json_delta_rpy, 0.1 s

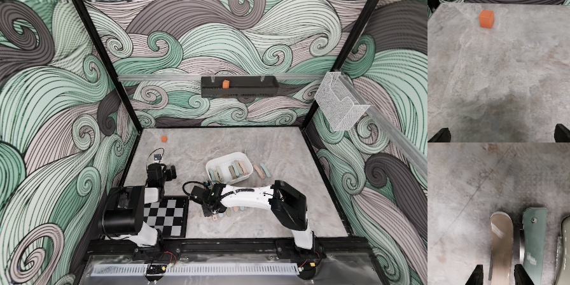R 169 68 33, 20 7 -98, 31 -95 0, 28. L 379 332 63, 85 9 -52, 11 -99 1, 93. Camera -125 58 876, 64 0 -76, -1 -100 -1

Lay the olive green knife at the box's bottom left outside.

{"right": {"position": {"x": 15.1, "y": -3.3, "z": 15.8}, "rotation": {"roll": 1.8, "pitch": -0.1, "yaw": -0.2}, "grip": 0.34}}
